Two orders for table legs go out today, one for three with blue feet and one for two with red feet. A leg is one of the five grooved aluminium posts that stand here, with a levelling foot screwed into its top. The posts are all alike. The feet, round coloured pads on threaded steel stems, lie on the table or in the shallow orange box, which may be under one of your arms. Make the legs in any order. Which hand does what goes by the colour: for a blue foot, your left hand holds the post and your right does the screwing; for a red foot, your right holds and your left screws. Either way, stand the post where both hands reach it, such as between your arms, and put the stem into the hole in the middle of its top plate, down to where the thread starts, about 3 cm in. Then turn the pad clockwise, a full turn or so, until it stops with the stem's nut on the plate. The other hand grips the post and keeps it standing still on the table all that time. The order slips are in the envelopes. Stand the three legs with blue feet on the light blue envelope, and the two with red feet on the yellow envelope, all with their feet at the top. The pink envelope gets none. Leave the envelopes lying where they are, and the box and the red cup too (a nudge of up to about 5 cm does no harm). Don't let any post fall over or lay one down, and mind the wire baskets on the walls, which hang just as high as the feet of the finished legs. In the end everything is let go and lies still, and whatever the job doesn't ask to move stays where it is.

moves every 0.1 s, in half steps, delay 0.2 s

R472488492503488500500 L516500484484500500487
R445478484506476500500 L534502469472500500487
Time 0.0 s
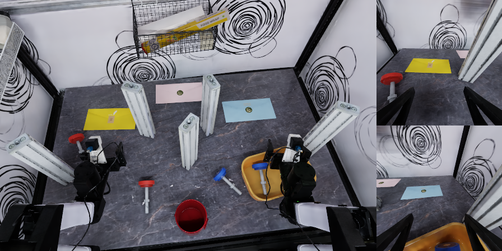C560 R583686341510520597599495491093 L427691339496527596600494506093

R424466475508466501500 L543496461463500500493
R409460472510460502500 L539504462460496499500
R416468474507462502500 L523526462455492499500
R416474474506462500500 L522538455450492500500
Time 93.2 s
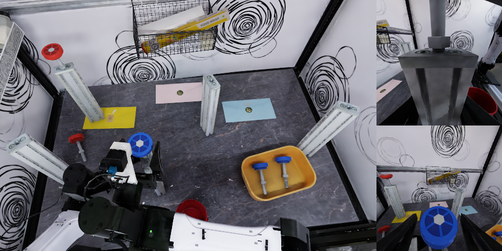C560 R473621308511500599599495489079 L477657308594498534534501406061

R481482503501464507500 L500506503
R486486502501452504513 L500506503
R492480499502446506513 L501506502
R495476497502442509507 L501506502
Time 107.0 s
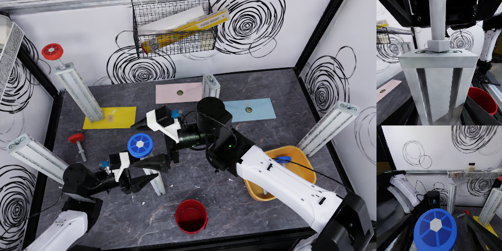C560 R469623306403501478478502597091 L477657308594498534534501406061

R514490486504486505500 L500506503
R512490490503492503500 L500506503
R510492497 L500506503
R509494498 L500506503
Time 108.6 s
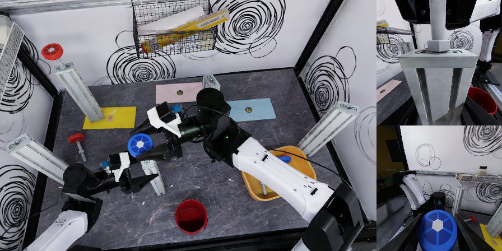C560 R470621305406499465465499594058 L477657308594498534534501406061

R499500508500518500490 L500506503
R497500521500534500490 L500506503
R500500521500548500490 L500506503
R499502524498556501490 L498506504
R502502524498562501490 L498506504
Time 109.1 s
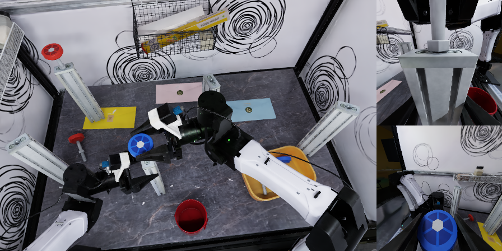C560 R471621305404499472472499596058 L477657308594498534534501406061

R505502527497564500490 L498506504
R506502529497566500490 L497506505
R507504530496568498490 L497506505494496500490
R510504531496570498490 L497506505494496500490
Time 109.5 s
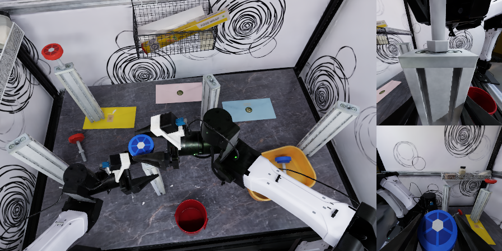C560 R471621305400498497497499600058 L477657308594498533533502406061

R511504532496570498490 L497506505494496500490
R514504530496568498490 L497506505494496500490
R516504528496566498490 L497506505494496500490
R515504524497562500490 L497506505494496500490
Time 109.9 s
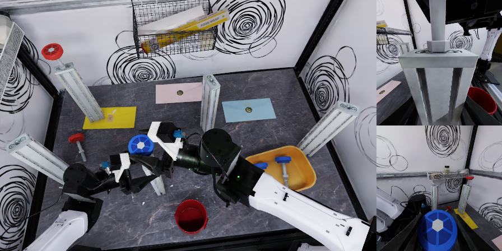C560 R471621306403498526526499597058 L477657308594498533533502406061

R515504521497558500490 L497506505494496500490
R515504518497554500490 L497506505494496500490
R515504518497550500490 L497506505494496500490
R515504518497548500490 L497506505494496500490
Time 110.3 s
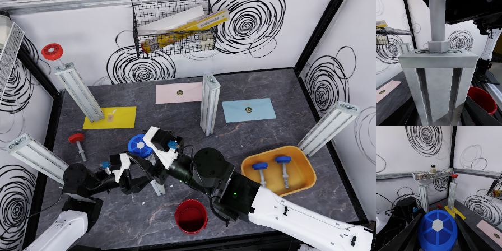C560 R471621307413499549549499587058 L477657308594498533533502406061

R515504518497548500490 L496506508494496500490
R514504520497550500490 L496506508494496500490
R515504521497552500490 L495506509492494499490
R514504522497552500490 L493506511492494499490
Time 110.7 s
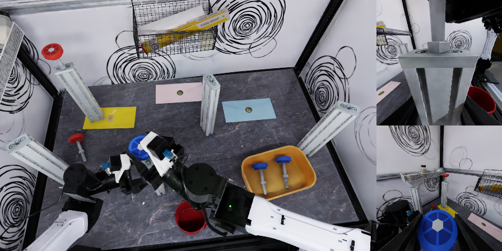C560 R472621306423499564564499577058 L478657307595498532532503405061

R500500500500500500490 L495506512492492499490
R500500500500500500490 L494506515492492499490
R497502497 L494506515493492498490
R498500494 L495506512493492498490
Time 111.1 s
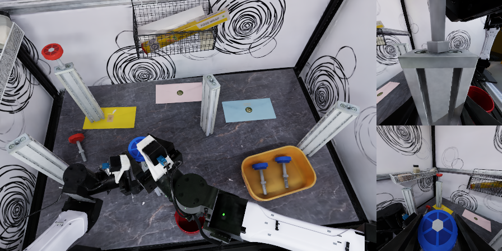C560 R472621306430499572572499570058 L478657307595498531531503405061

L495506512493492498490
L498498510496496498490
L502488509499500498490
R500500497500502500536 L502484512
R500500497500502500536 L502480514
R500498497500500500526 L503482513
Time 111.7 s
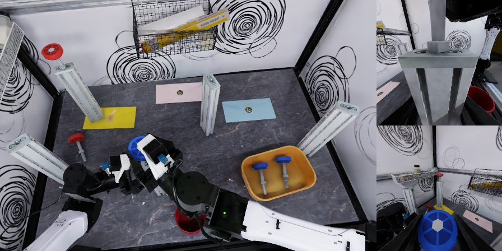C560 R472621307430499571571499570062 L478657307595498531531502405061

R500496497 L502480509
R500496497 L503480503503502497530
R500496497 L503480503503502497530
R500496497 L503478500503504497523
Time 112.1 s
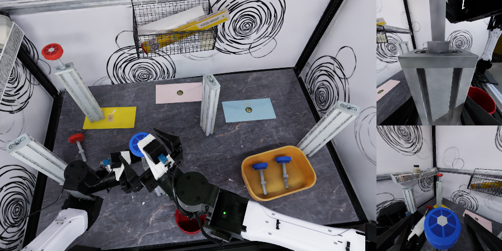C560 R472621307430499572572499570091 L478657308595500532532500405064

R500496497 L503472500507504496500
R499496498 L503470500510504497500
R500494500 L503472500510502497500
R516498484 L502478499507502496500
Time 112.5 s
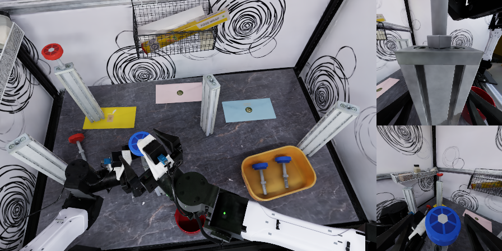C560 R472621306430499571571499570091 L478658309595500532532498405089

R530502470501502502500 L502486499
R536522459501514502500 L477492491502496499500
R533546462501524502500 L452496483500492500500
R522564476500534500500 L427500472500484500500
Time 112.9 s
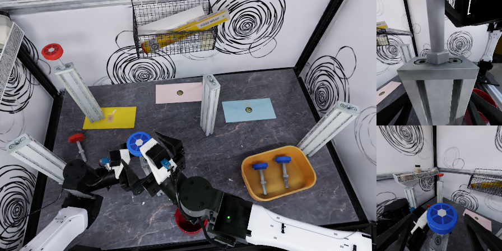C560 R474621303430499571571499570091 L477655309595498532532501405089

R516570491500540500500 L421514462496482501500
R514556504501538502500 L435528463487486500500
R511566504501540502500 L437530475486480499500
R512576498501544502500 L432532484486472499500
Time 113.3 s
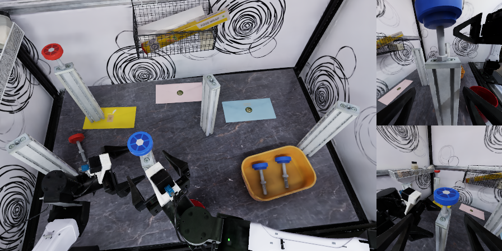C560 R477628296438499579579499562091 L465651307590495543543508410089

R511586491501548502500 L427532494487466497500
R514590488501550502500 L428530498489464496500
R517586499501542502477 L440536503488468495500
R519574507501534502477 L451538504486472493500
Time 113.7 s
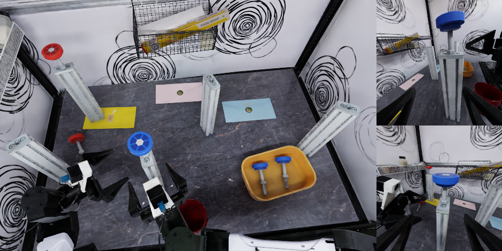C560 R476639293454498589589499546091 L453651306581495559559510420089

R517558511501524502487 L466534503488480495500
R512552508501516502500 L480532501488488495500
R506550508502510499500 L488532502488492495500
R502552506500506497500 L496532501488494495500
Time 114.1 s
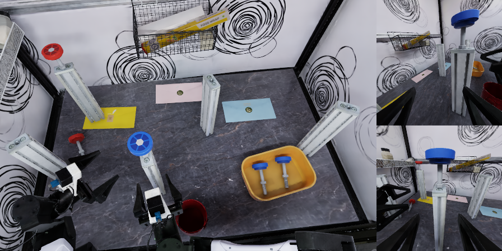C560 R478648293468497595595500532069 L445652306572496569569508428089

R500548506500504494500 L496532501489496496500
R500540506500502494500 L496530501492496496500
R500540506500502494500 L496530501492494496500
R500542506500502494500 L496530501493494498500
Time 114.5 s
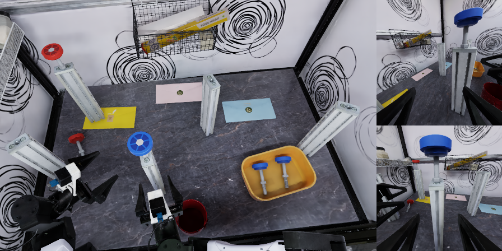C560 R478651294471497596596502530069 L445653306572496570570506429089

R498548507501502492500 L496528501493494498500
R498550507501502492500 L495526504492496499500
R499544508501502492500 L497520503494496500500
R501536507501502492500 L497518503494496500500
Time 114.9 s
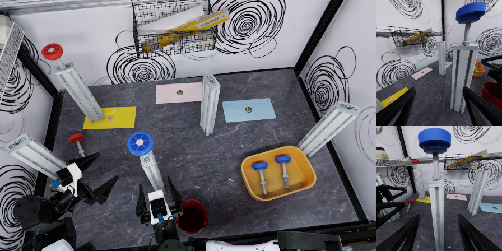C560 R478653294471496596596504529069 L445655306571497570570504429089

R501530507501502492500 L497514503
R501530504499502490500 L496512501
R502532506501502489500 L498510501
R501532507501502489500 L500508500
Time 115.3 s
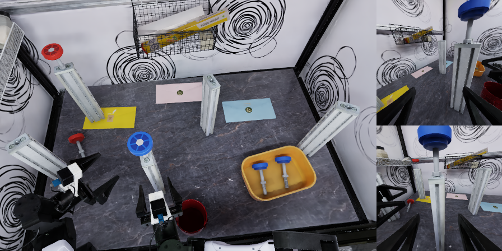C560 R478655294471496596595504529069 L444656307570499571571503430089

R500528506499500490500 L500506500
R500518503500500494500 L500504500
R501506502
hold
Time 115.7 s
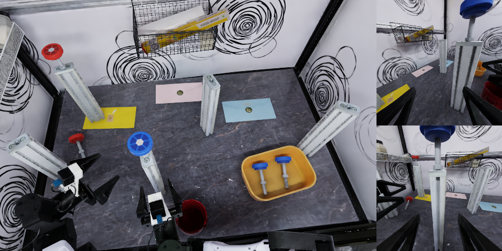C560 R478658294471497596596500529069 L444657307570499572572502430089

hold
hold
hold
R489496527
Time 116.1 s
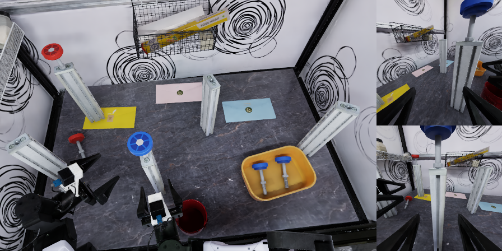C560 R478659294471497596596500529069 L444657307570499572572502430089

R477496551
R470494564
R465486561
R466486544500492503500
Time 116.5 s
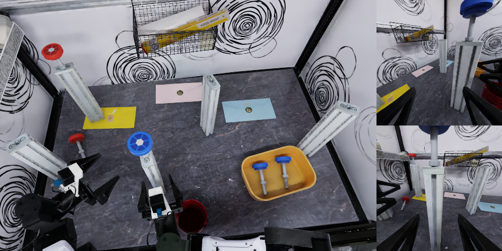C560 R478659297473497596596499527069 L444657307570499572572502430089

R469488531498492501500
R473490515498492501500
R480492504498492501500
R483492499500494503500
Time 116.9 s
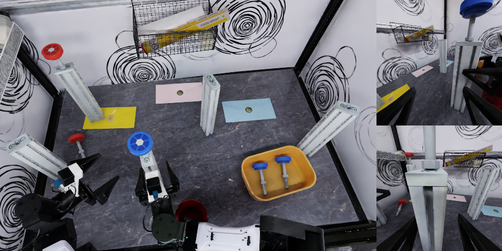C560 R475659307474497596596498526069 L444657307570499572572502430089

R486492499
R489490499
R489490499
R492488499500498506460
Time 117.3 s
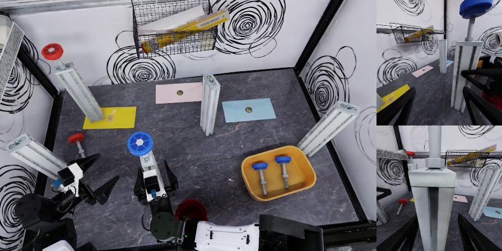C560 R474659308472498596596497528069 L444657307570499572572502430089

R493492498500498503460
R497498500498498501461
R499500498500500500480
R499500498500500500481
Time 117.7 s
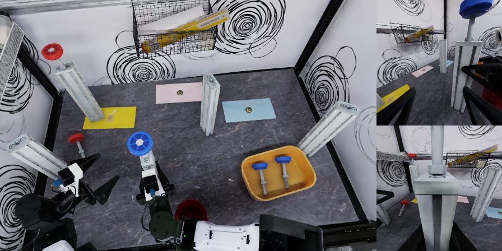C560 R473658308471497596596499529030 L444657307570499572572502430089

R499500498500500500481
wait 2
R499482498
R500464500
R500448500
R504432499
